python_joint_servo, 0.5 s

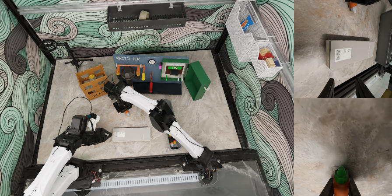R joints 49 153 142 -79 0 21, 329 83 14, 0 0 -100, 48 -88 0, 20. L joints -17 46 27 -44 31 -31, 156 167 96, 23 -60 -76, 2 -78 62, 35. Camera -103 -26 992, 46 -2 -89, -7 -100 -1
right.servo_j([0.862, 2.675, 2.484, -1.372, -0.004, 0.359])
right.gripper.move(0.020)
left.servo_j([-0.291, 0.804, 0.470, -0.761, 0.533, -0.534])
left.gripper.move(0.035)

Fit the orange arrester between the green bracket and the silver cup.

right.servo_j([0.880, 2.220, 1.835, -1.023, 0.208, 0.185])
right.gripper.move(0.000)
left.gripper.move(0.034)
